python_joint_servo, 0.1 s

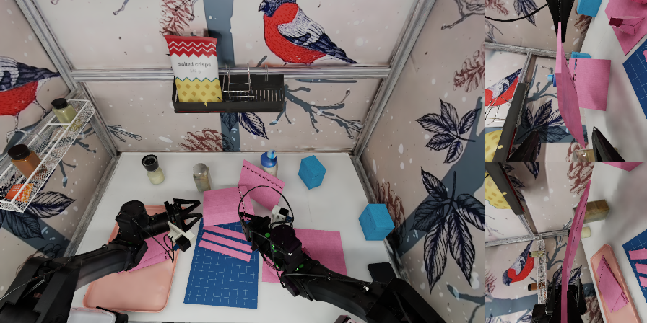R joints 44 75 27 41 3 95, 298 -35 203, 75 65 -14, -16 -2 -99, 2. L joints -11 81 26 47 49 87, 321 108 193, 49 -86 -11, -18 2 -98, 55. Camera -86 -64 875, 67 4 -74, 4 -100 -2
right.servo_j([0.767, 1.315, 0.464, 0.718, 0.049, 1.657])
right.gripper.move(0.002)
left.servo_j([-0.197, 1.411, 0.456, 0.826, 0.856, 1.515])
left.gripper.move(0.055)

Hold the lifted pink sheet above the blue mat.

right.servo_j([0.768, 1.292, 0.453, 0.743, 0.066, 1.663])
right.gripper.move(0.000)
left.servo_j([-0.186, 1.408, 0.458, 0.881, 0.877, 1.508])
